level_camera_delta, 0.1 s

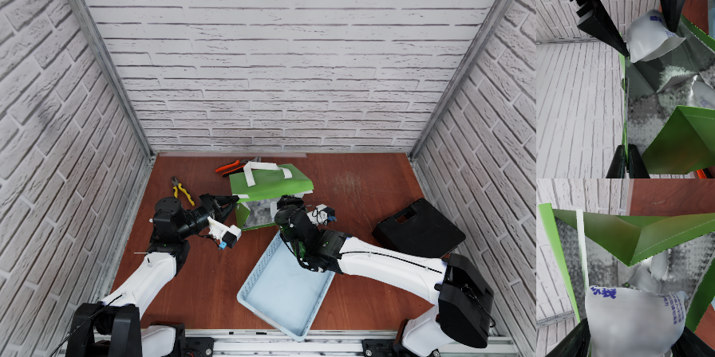R 56 679 438, -19 45 88, 12 89 -43, 64. L -92 642 440, 80 6 59, -6 100 -1, 2. Camera 886, 0 78 63, 100 -1 0

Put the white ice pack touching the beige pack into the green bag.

R500509493497497496501 L500500500500500500498
